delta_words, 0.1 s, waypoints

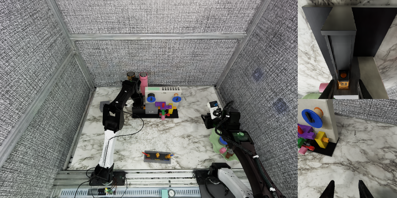R 336 671 412, -21 57 79, 97 0 25, 36. L -56 799 579, 34 94 1, 0 -1 100, 35. Camera 887, 0 78 63, 100 1 0

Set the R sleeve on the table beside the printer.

R right 0 tipaway 0 open 1 L left 1 down 6 near 1 cw 1 open 1
